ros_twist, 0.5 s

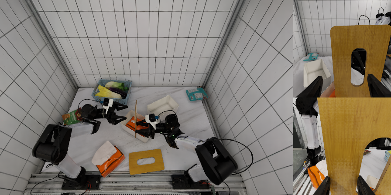R 220 -13 229, 0 100 4, 100 0 -2, 44. L 297 60 262, -1 -99 10, -100 1 1, 69. Camera -131 -63 885, 65 0 -76, 0 -100 0

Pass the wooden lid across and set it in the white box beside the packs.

right_twist: {linear: {x: 0.000, y: -0.001, z: 0.001}, angular: {x: 0.00, y: 0.00, z: 0.00}}
right_gripper: {position: 0.000}
left_twist: {linear: {x: 0.000, y: 0.000, z: -0.001}, angular: {x: 0.00, y: 0.00, z: 0.00}}
left_gripper: {position: 0.068}
